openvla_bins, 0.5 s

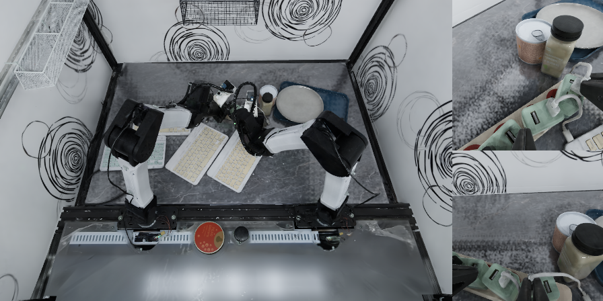R 86 -160 916, 4 -68 73, 100 5 -1, 5. L 17 -174 945, 70 -20 69, 58 71 -38, 0. Camera 854, -1 -45 -89

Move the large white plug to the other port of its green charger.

130 137 142 118 135 121 0 128 128 128 128 128 128 0
